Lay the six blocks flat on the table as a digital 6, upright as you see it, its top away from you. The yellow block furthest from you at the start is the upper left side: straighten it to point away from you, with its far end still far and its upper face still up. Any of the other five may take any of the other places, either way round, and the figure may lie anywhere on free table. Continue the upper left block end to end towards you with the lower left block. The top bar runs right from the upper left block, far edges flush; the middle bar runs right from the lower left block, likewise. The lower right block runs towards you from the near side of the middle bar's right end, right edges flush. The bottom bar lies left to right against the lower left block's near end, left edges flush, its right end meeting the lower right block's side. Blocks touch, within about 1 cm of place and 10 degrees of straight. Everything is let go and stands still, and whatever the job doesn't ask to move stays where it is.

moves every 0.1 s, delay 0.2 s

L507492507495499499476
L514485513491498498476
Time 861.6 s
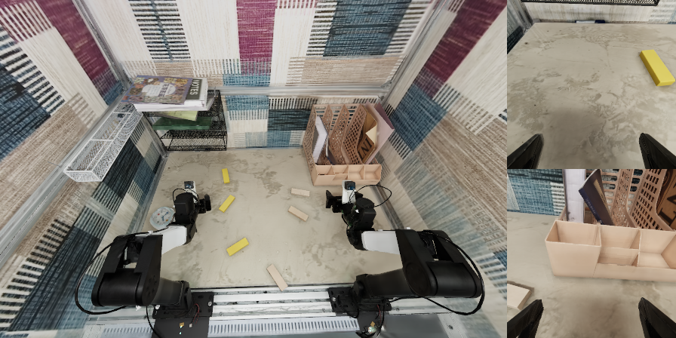C551 R591675360501531595599490502092 L431682364490553584599505509093

L523481524488497497486
L526485527486496497500
L524498522483495497500
L523514518479494498500
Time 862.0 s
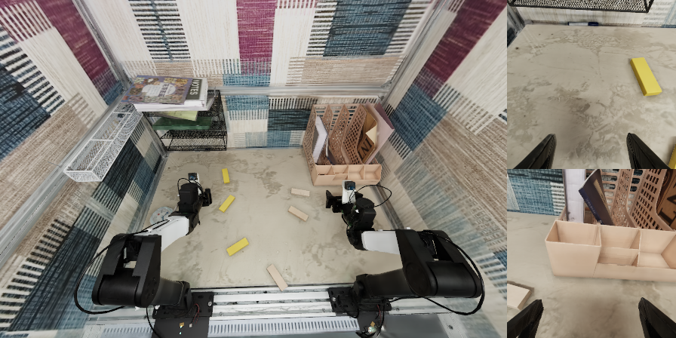C551 R591675360501531595599490502092 L439674372492557582600503508069

L523519516477494498500
L524516518479494498500
L525514519480494498500
L525515519480494499500
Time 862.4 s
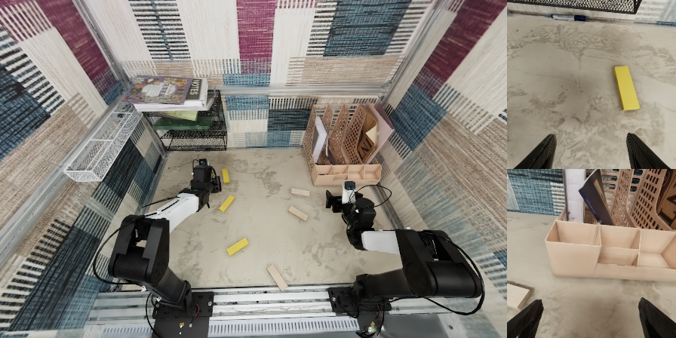C551 R591675360501531595599490502092 L448676382493571570600501510069

L525517517480494499500
L522520513480494499500
L516522507480494499500
L512522503481495500500
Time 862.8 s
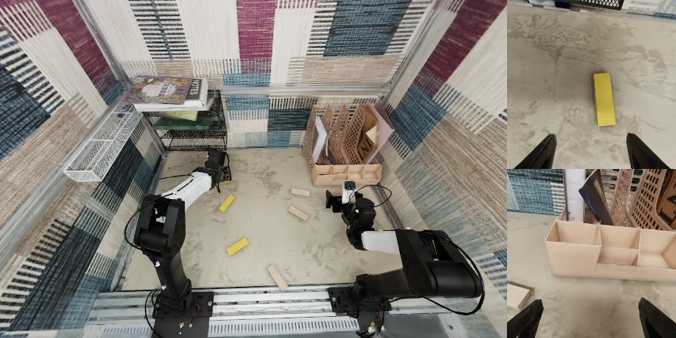C551 R591675360501531595599490502092 L458677392493580559599499513069

L508519498484496500500
L504520495487497500500
L502520493489498500500
L501519496491499500500
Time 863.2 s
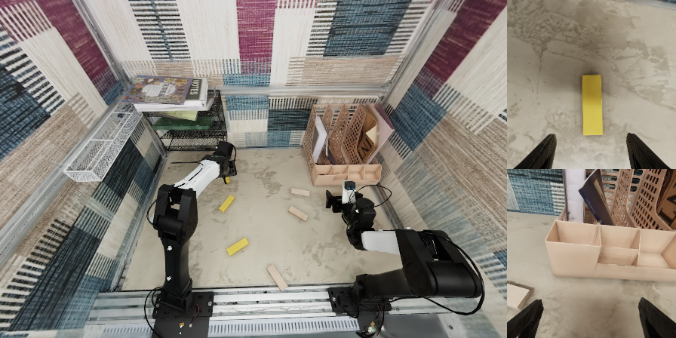C551 R591675360501531595599490502092 L461681395492587548599500517069

L501518498492499500500
L500515500494499500500
L499514501494499499500
L499514501495499499500
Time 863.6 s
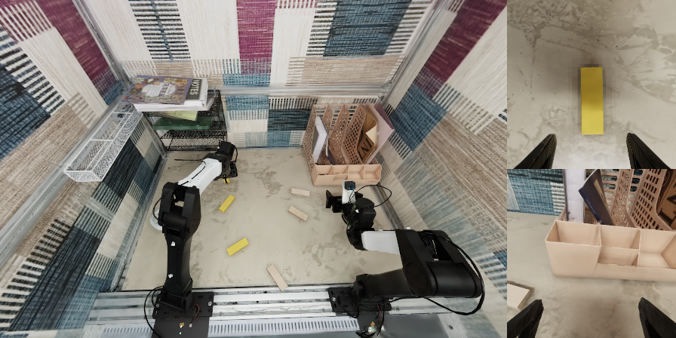C551 R591675360501531595599490502092 L461685395491590543598501517069

L500513501495499499500
L499511499496499500500
L498508499497499500500
L498506498
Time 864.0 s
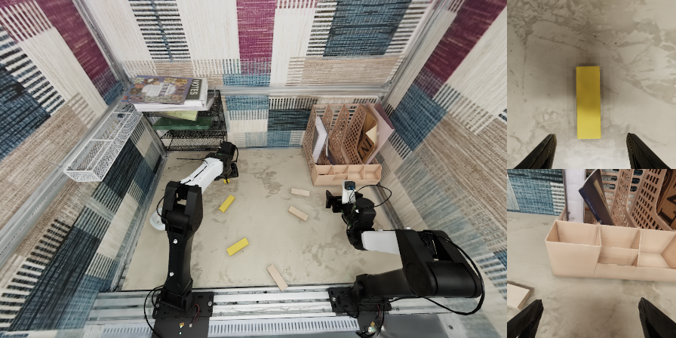C551 R591675360501531595599490502092 L462688396492591540599501517069

L498506498
L498506498
L498506499
L498505499
L498502500
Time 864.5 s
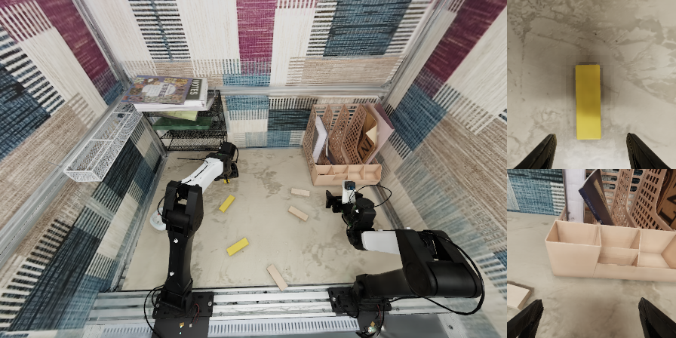C551 R591675360501531595599490502092 L462689395492592539598501517069

hold
L498498501
hold
hold
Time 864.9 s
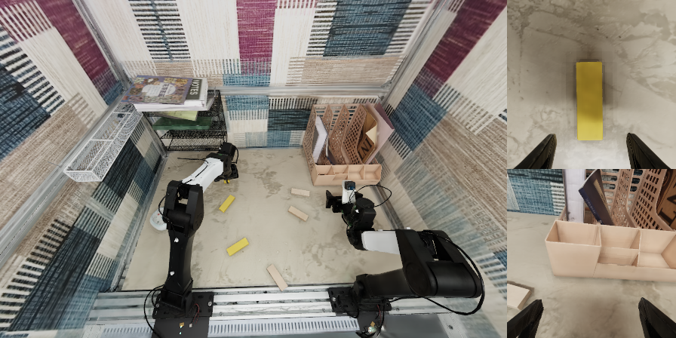C551 R591675360501531595599490502092 L462689395492592538598501518069

hold
hold
R498501499498498499466 L499508505500499500500
R495501498495497498466 L497516509500498500500
R491501496493494496482 L496520511
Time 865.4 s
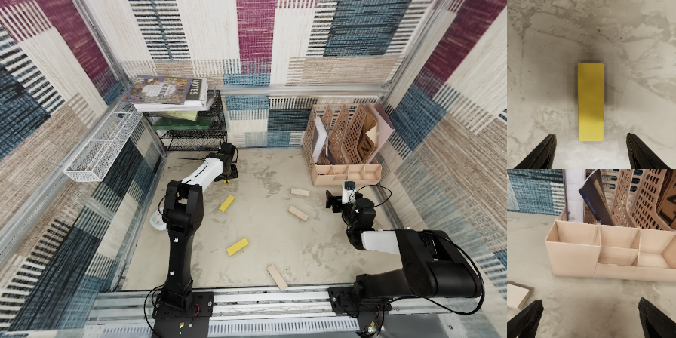C551 R591675360501532595599490502076 L462689396492592538598501518069

R487497496492492496500 L496521510
R485496497491491495500 L498514510
R482498496490490495500 L500507511
R480502495488490495500 L501502510503500499500
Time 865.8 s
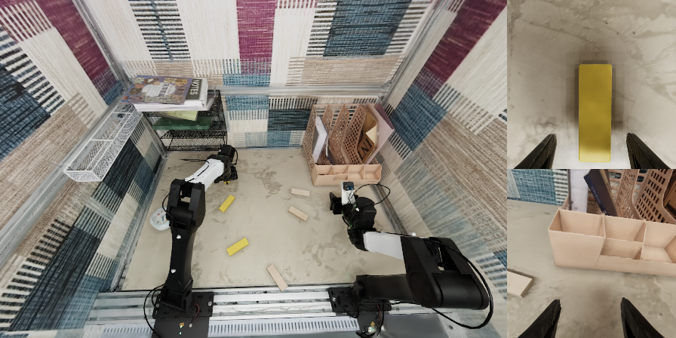C551 R590676358499539592599487507058 L460697397491593535598502520069

R480504493487490495500 L501500508
R480503493487490495500 L501499506
R481502492488490495500 L501500505
R481502492488490495500 L501500504
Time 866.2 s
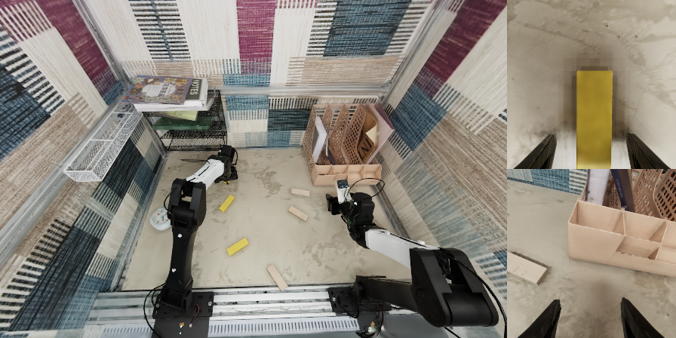C551 R585676356493550586597484517058 L460697398491593536598502520069

R481501492488490495500 L501500503
R481500492489490495500
R482499492489490495500
R482499491489490495500
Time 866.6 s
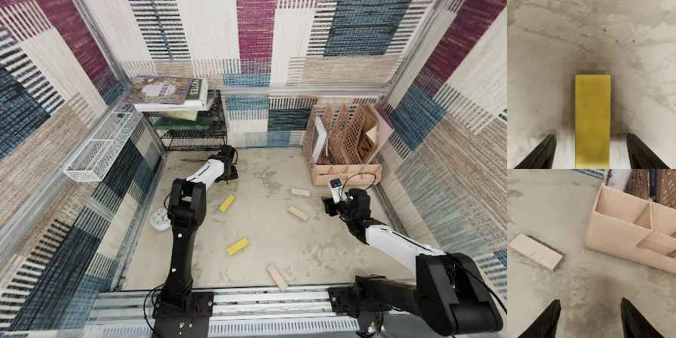C551 R580678354489561578594482528058 L460697399491592538598501520069

R482498491489490495500
R482498491489489495500 L500501500500500501460
R482499490488490495500 L500501499500500501460
R482500490488490495500 L500501499500500501468
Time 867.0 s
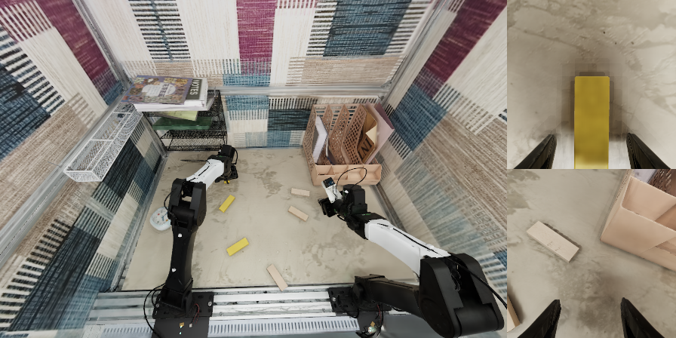C551 R575677352485570570591481538058 L460697400491592538598501520051

R482502489487490495500 L500500499500500501489
R483504489486490495500 L500500499500500501489
R484503489486490495500 L500500499500500501490
R484502489487491495500 L500485499
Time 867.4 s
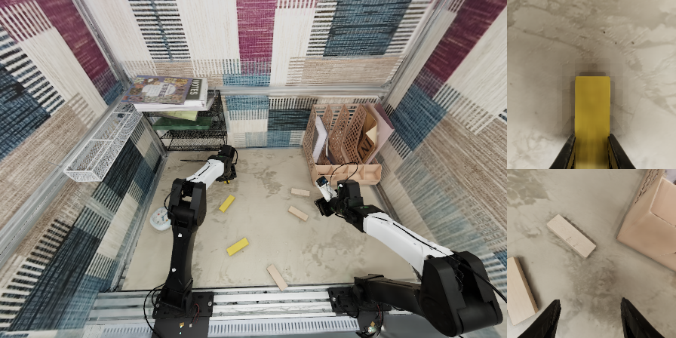C551 R570677351483577561586482548058 L460697400491592538598501520030

R485502488488491495500 L500470499
R488502489490493496500 L499465500
R489502490490493496500 L505459492500501500490
R488501491490493496500 L510458481499502501490
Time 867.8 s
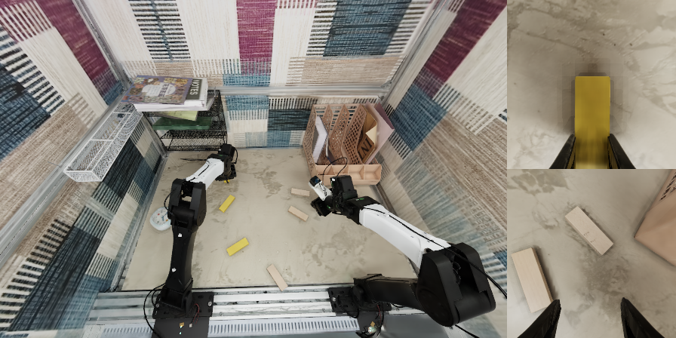C551 R566677349482584551581484556058 L461693401492592538598501520030

R489500493491494496500 L509463478
R490500492492494496500 L517462473501503500490
R491500491491494496500 L524465468502503500490
R491500492491493496500 L527471461501503500490
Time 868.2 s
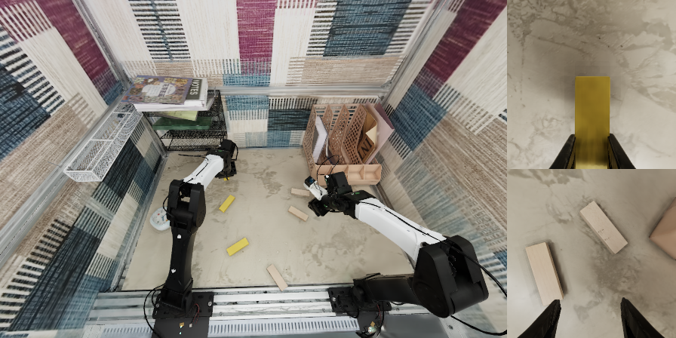C551 R563677347482588543577486562058 L463687397492593537598501518030

R490500493491493496500 L529477461502503500490
R490500491491493496500 L528481461502502500490
R489500490491493496500 L527484463503502500490
R492500491493495497500 L518483477504500499490
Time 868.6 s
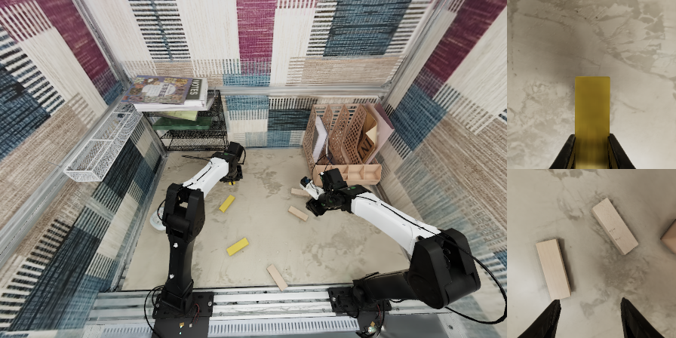C551 R560677346482592536573488567058 L472684384493593535599502513030

R493500492493495497500 L518483477505500499490
R492500492492495497500 L520482475505500499490
R490499492491494496500 L523483467504501500490
R492499493493495497500 L520482476504501499490
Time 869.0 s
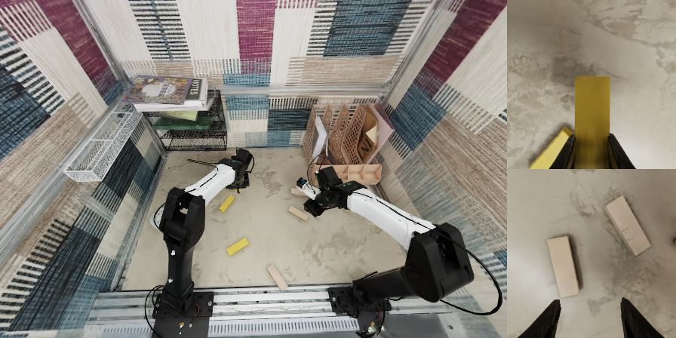C551 R558677345483594529570490570058 L478684376494593535599503511030

R493500491493495497500 L520483476504501499490
R493501490492494497500 L518485473504500499490
R490501491491493496500 L521487466504501500490
R492500492492495497500 L517486473504501499490
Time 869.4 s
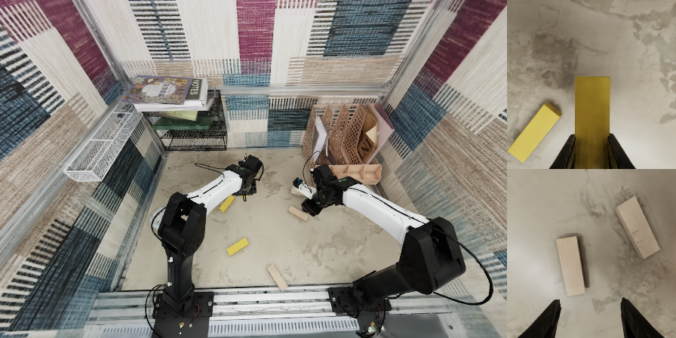C551 R555677344485596524567493574058 L486683368495593536600503507030

R494504491492495497500 L520486474504501499490
R495507491491495497500 L518489474504500499490
R494510491491494496500 L520492468503500499490
R494507492492494497500 L516491474
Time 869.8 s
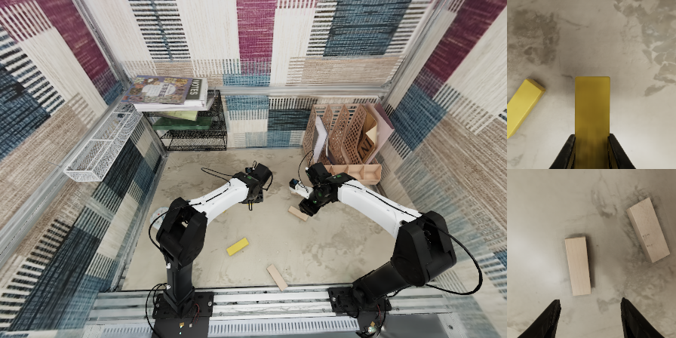C551 R553678343487598517564495577058 L494683359496593537600503504030

R495512493493495498500 L515492477503500499490
R496516496494495499500 L510494481504500499490
R495519497494496499500 L509496480503500500490
R495517498495496499500 L508494483503501499490
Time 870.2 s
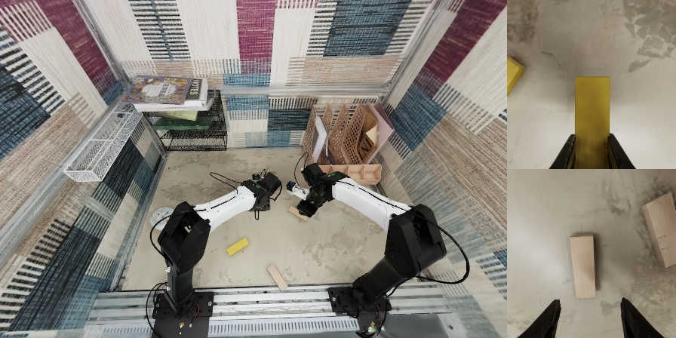C551 R552681343489599512561498579058 L500684351498593536600502501030

R495510497497497500500 L505495491504500499490
R495504497498497501500 L499499496504499499490
R496502496498497501500 L497500499503499499490
R497502494497498501500 L498499499503500499490
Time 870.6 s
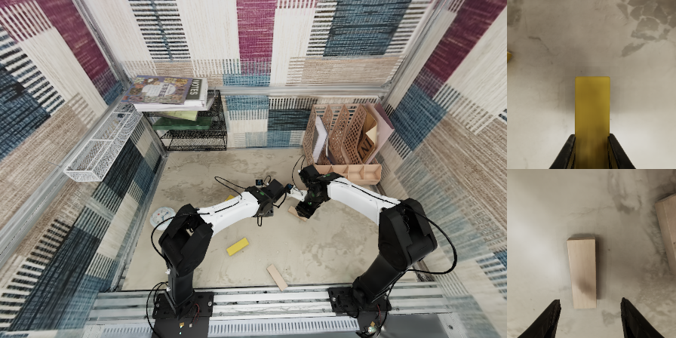C551 R552685344490599509560499580058 L503687347498593537600503499030

R497502494497498501500 L499499500503500499490
R497502494497498501500 L498501499
R498502494497498500500 L497502498
R498502495 L497501498
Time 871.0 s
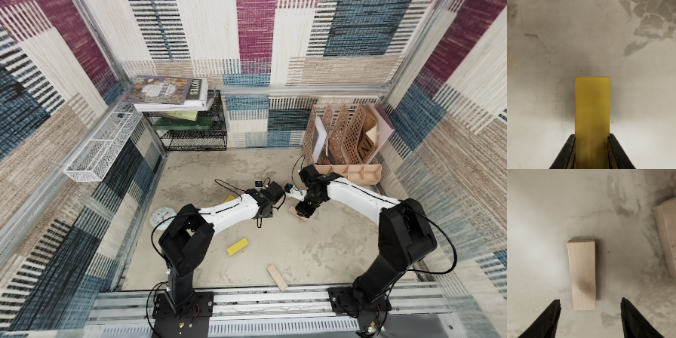C551 R551685344489599509559499580058 L503689347499593538600501499030

R499502496 L497499498
R500501498 L498497499
L497497498
L497497498
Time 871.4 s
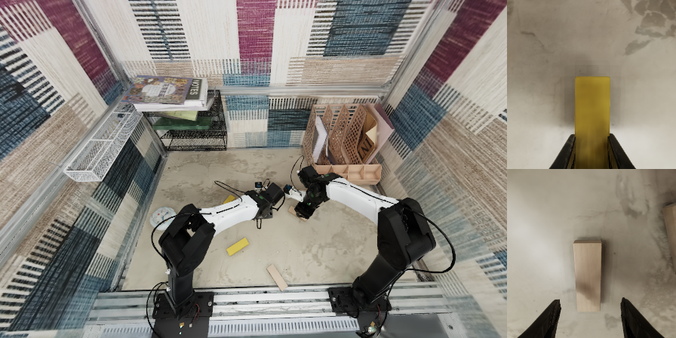C551 R551686343489599507558501581058 L503690347500592538600501499030

L496497498
L497497498
R500498502 L497496498
R500499502 L499495499
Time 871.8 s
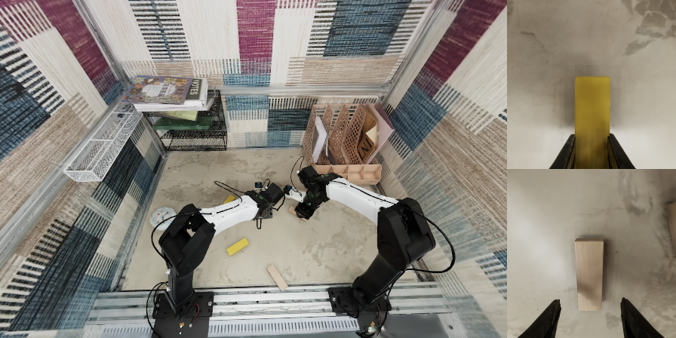C551 R551686342489599507558501581058 L502691347499592538600501499030

R500499502 L500495499
L500495499
L500497499
hold
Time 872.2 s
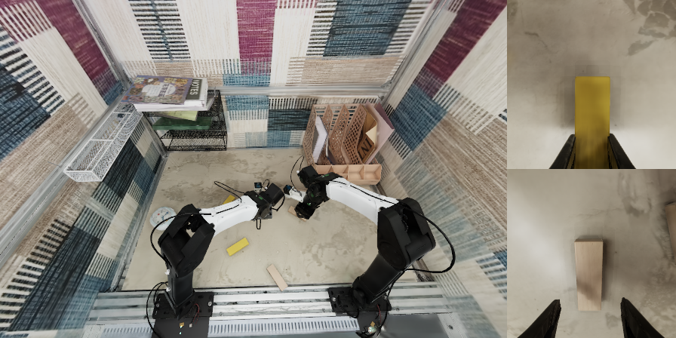C551 R551686342489599507558501581058 L502690347499592539600502500030

hold
hold
hold
hold
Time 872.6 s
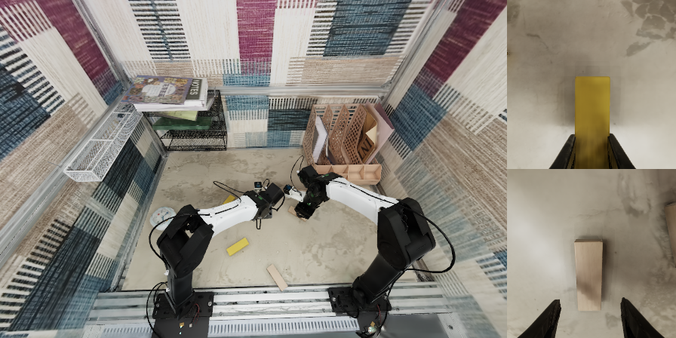C551 R551686342489599507558501581058 L502689347499592539600502500030

hold
L501510500
L501520500
R496512501 L501524501
R492524502 L502525502
R492529502 L504519504
R493530500 L504515504
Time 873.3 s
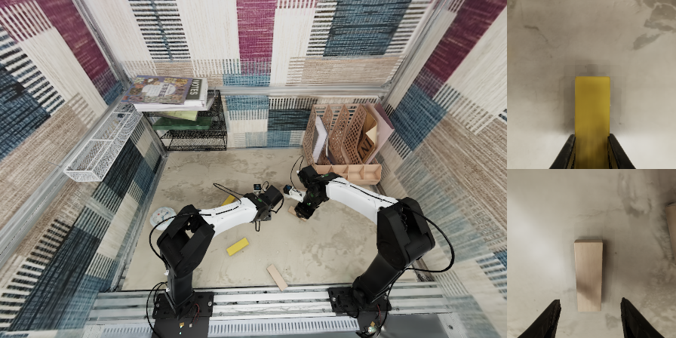C551 R550688343489599507558501582058 L501693346498592539600502499030

R497520499 L503512504
R498511499 L503511503
R500505498 L502511502
R501505496 L501511502
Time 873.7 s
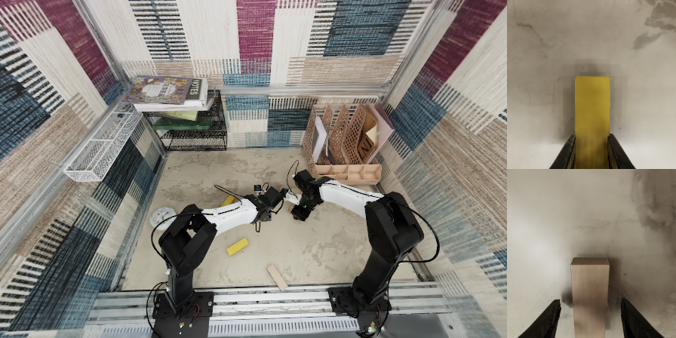C551 R548694344489599506557501582058 L502694346499592540600501499030

R501505495 L501510501
R501505494 L500505501
R501504495500501500460 L500502501500501500524
R501501497500500500460 L500500500500501500524
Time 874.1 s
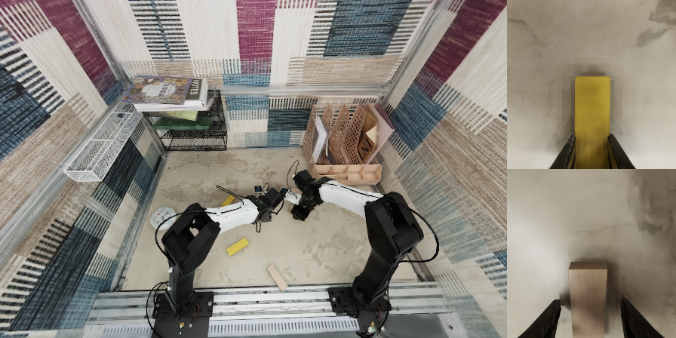C551 R548695344489599507558501582058 L502697347499592539600502499030

R501499499501500500479 L499500500500501500517
R501499498500500500490
R501499498500500500490
R501499498499500500490
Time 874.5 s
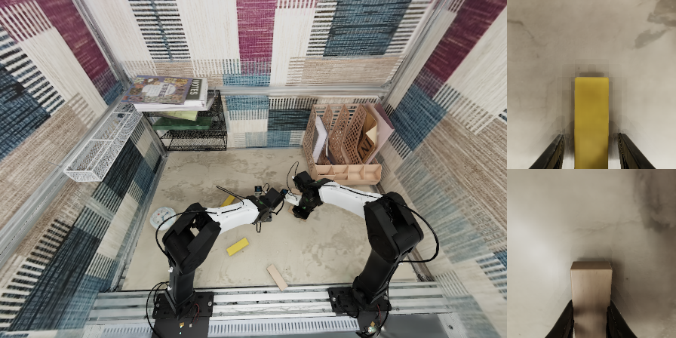C551 R548695344489599508558500582029 L502697347499592540600502499052

R501481498 L500481500
R501463498 L500463500
R497451502500497500490 L498451495499505500500
R491443508503494501490 L496442492498510500500
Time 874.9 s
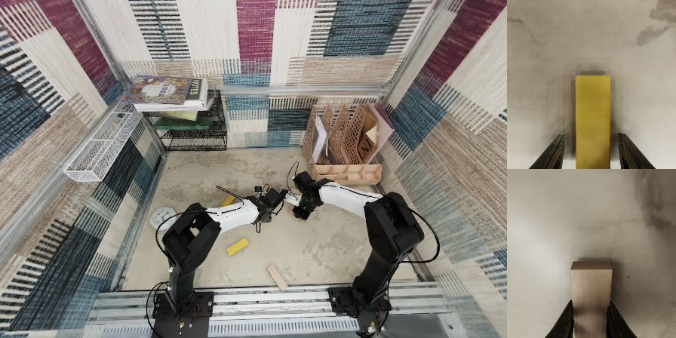C551 R549694342490599505558502582029 L502696346497592538600503498052

R486452510503490502490 L488452481496516501506
R485464507501486500490 L483467472494521502506
R483478506499484500490 L479483464492523503500
R481488508498483500490 L476494461491525504500
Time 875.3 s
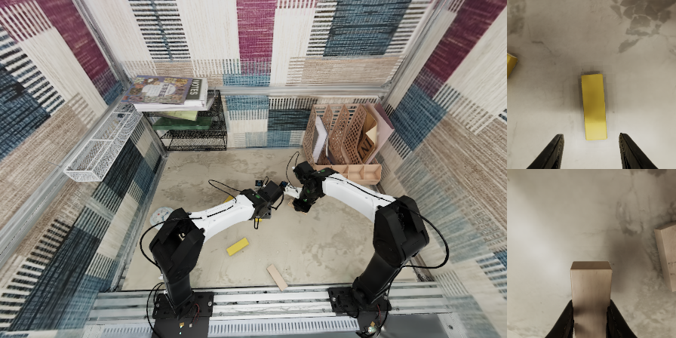C551 R546680345488599508553499585029 L501681343503592539599503486058

R480499508497482500490 L477497462491525503500
R479502508497482500490 L479496464492526502500
R478500509499482500490 L480494465492526502500
R477497511500482501490 L481494464492526501500
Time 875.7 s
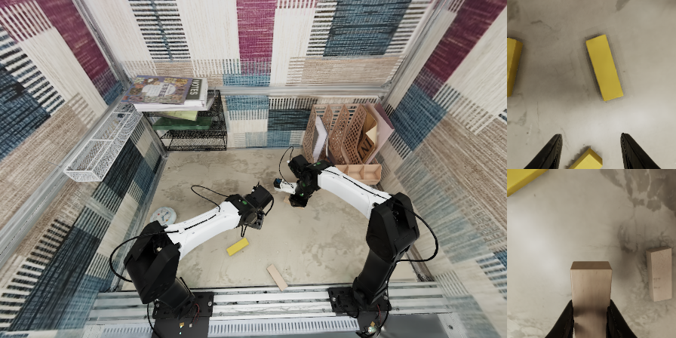C551 R541677348488599505540500592029 L493681332506595530593506463058

R476497512500482501490 L481495463492526502500
R477498512499482501490 L479497462492526502500
R477501511499482501490 L479498462492526502500
R478502509498482501490 L479500462492526502500
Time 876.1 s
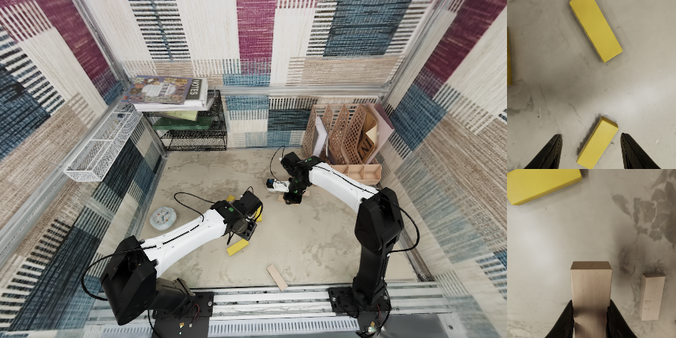C551 R534677352488599504525499597029 L487680322509597522581506441058

R484502505498486501490 L486500472493519501500
R487506504498487501490 L489504475493519500500
R489509503499487501490 L491507479493518500500
R489509504499488501490 L492507481494516500500
